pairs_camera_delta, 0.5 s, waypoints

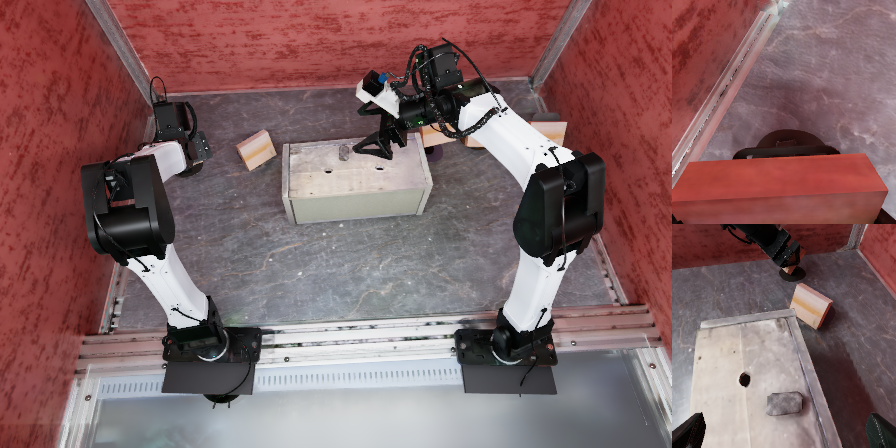R 54 -197 790, -85 14 51, 13 -88 46, 94. L -393 -181 956, -39 -18 90, 88 -36 31, 87. Camera 845, -1 -46 -89

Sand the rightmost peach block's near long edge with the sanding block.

R: position x=+0 y=+0 z=+0 grip=+1 | L: position x=+3 y=+1 z=+2 rotation rx=-0.8 ry=+1.3 rz=+0.4 grip=-40
